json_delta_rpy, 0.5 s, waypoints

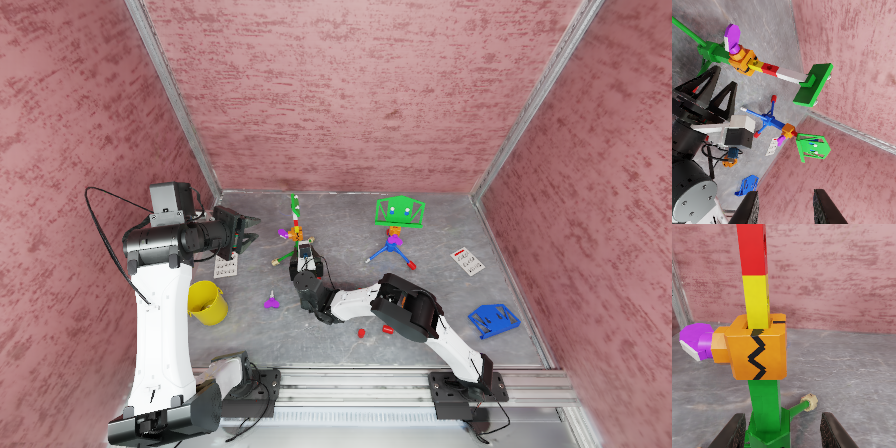R 364 162 130, 98 19 -5, 19 -98 -2, 48. L 267 254 366, 64 -51 -58, 56 -22 80, 34. Camera -120 75 863, 63 -2 -78, 0 -100 3

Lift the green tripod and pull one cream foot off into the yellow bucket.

{"right": {"position": {"x": 2.7, "y": 15.5, "z": -9.3}, "rotation": {"roll": -0.5, "pitch": -2.7, "yaw": -0.7}, "grip": 0.51}, "left": {"position": {"x": 0.3, "y": 13.4, "z": -9.4}, "rotation": {"roll": 4.6, "pitch": -1.9, "yaw": 1.7}, "grip": 0.38}}
